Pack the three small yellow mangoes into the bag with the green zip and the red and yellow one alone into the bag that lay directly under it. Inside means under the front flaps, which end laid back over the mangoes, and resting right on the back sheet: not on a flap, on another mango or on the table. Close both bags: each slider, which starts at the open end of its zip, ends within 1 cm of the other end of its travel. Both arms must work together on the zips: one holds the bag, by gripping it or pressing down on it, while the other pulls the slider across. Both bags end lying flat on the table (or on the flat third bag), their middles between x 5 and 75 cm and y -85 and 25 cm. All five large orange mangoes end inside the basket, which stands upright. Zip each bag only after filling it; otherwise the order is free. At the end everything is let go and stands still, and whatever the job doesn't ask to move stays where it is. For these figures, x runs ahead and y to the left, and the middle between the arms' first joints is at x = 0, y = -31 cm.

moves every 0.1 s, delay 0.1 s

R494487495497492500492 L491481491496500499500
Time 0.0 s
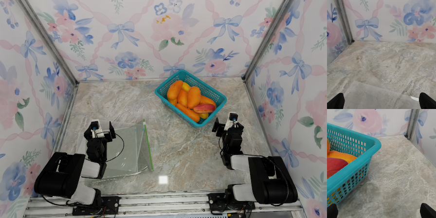C557 R582704364514530594599500485093 L418702360480514597598505520093

R488474489493485501492 L482462483493501497500
R481461486492478501488 L475445476490501496500
R477460486490475501492 L476453474484502495500
R472482486485475500489 L482486476474505495500
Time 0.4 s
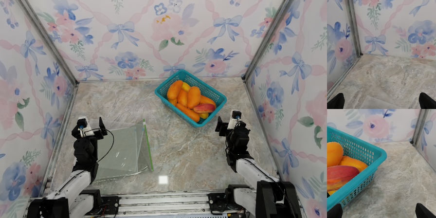C557 R580692361503529596600501497081 L410679354477505597597502523093

R469501486481476500492 L485507476470506494500
R468506486482478501500 L488513477471506493500
R477503490487484501500 L497513483478507494500
R477496492493484499500 L495500482484506496500
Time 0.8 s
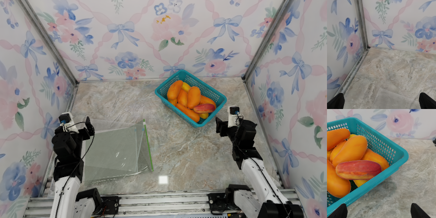C557 R573688358483543589598502518072 L402673348477525594597501524093

R476492495497484497500 L491488479488505497500
R473489497499482496500 L483476476490503498500
R470487499501481495492 L482470475492503498491
R466489501501480495492 L483474475492504498491
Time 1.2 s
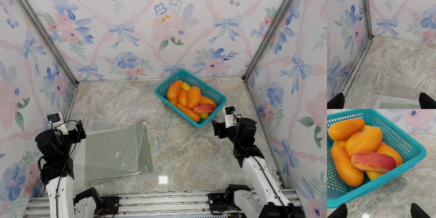C557 R568688357472548583595501531070 L395668342477536590597500525091

R466492502501479495500 L484480476491504497495
R465494503501480495500 L484482476491505497495
R464494503502480494500 L484484476490505496495
R462494503503480494500 L483483475491505496500
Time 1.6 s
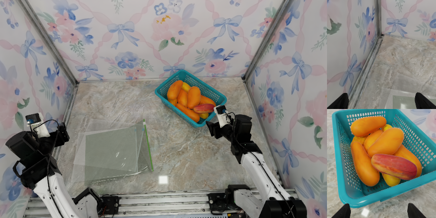C557 R559689357460551576588498548065 L385659334474542587596500529082

R473493503504485496500 L494486483494506497500
R473493504504486496493 L495487483495506498494
R470493505504485496493 L493484481495506498494
R463492507504482496500 L483477477495504498500
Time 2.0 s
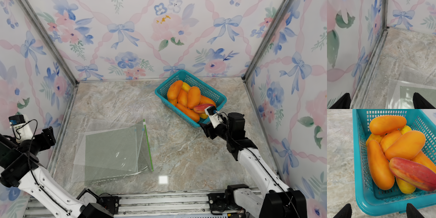C557 R551691357451554569579494561060 L377656327475550583595499530076

R473490506504486497500 L490482484496504499500
R469491506505484497500 L504492492498506498500
R462493506505481496500 L514498498499506498500
R463494506504482496500 L512496500500505499500
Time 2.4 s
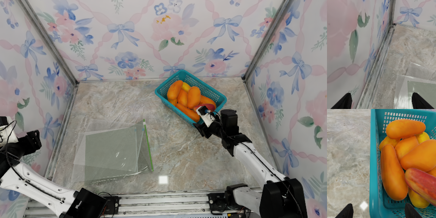C557 R542692358444556561569491572059 L371652322475555580595499531075

R461494506504480496492 L510493501501504500500
R459494506504479496492 L507492501502503501500
R464494504503481496500 L506493501502503501500
R461498502502480496500 L504495501
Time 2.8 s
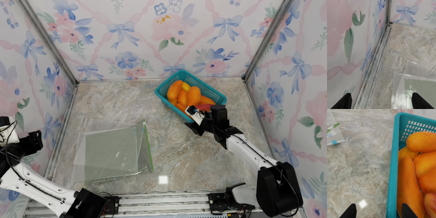C557 R531693360437558551554486583051 L372652322477555580596498529075

R459499501502479495500 L503496500
R464499501502481496500 L502497500
R462501500501480496493
R460502499501479495493
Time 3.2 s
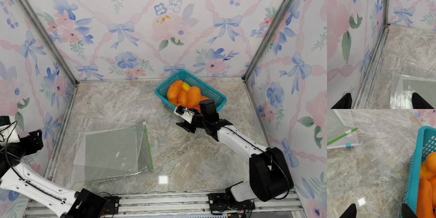C557 R520694362432561539537483591050 L373651322478554581596499527075

R464500500501481496500
R462502498500480496500
R461504497499478495500
R466502498499481496500
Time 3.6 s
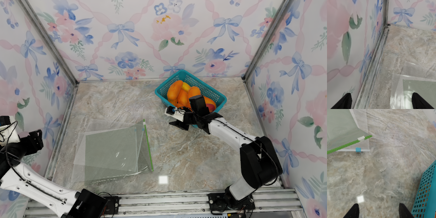C557 R509695364429565528519480596045 L374650322478554581596499527075

R464504495499480495492
R468505493498481495492
R467505495498481496500
R477505493498486497500
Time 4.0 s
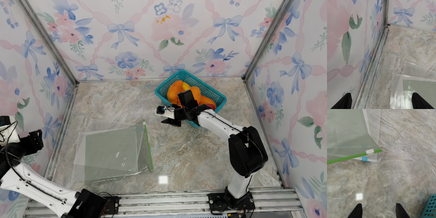C557 R498696366429568516501479598038 L374650322478554581596499527075

R482505491497487497500
R483503491497488498500
R481501494498489498500
R482503492497490499500
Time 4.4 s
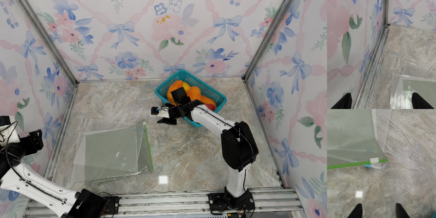C557 R493698366430571509490479597038 L374650322478554581596499527075

R485503491497491499500
R486503492497491499500
R487502493497492499500
R487501493497492499500
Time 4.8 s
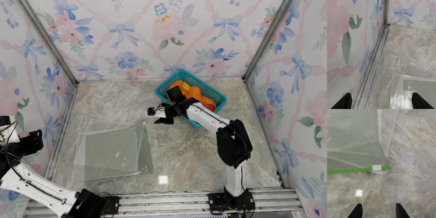C557 R489699366431573504483479596038 L374650322478554581596499527075

R488501493497493499500
R491501492497494500500
R493501492497495500500
R495501492496496501500
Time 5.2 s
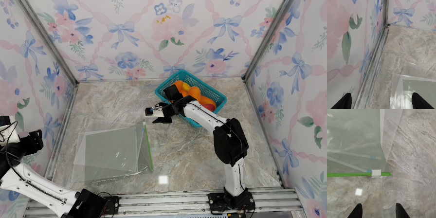C557 R487699366432574502479479595038 L374650322478554581596499527075

R495500493497497501500
R494500493497497501500
R495500493497497501500
R495500494497497501500
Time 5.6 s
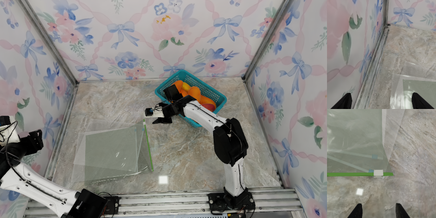C557 R487699366432574500478480595038 L374650322478554581596499527075

R497500496
R499500498
hold
hold
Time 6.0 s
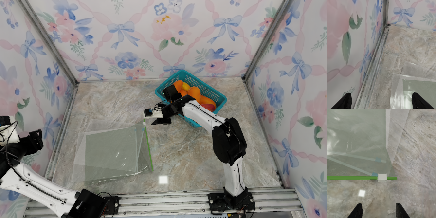C557 R486699364432573497476482595038 L374650322478554581596499527075

hold
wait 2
R489510503501500500495
R478520504500500500495
R469529506
